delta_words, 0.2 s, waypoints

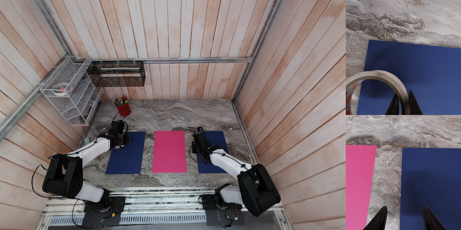R 149 823 441, -1 78 63, 100 -2 3, 53. L -325 823 483, -8 84 54, 99 1 13, 14. Camera 890, -1 77 64, 100 1 0

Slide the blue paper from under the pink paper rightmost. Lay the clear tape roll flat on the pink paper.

R left 1 up 9 ccw 6 open 1 L right 25 up 10 near 4 ccw 3 close 14
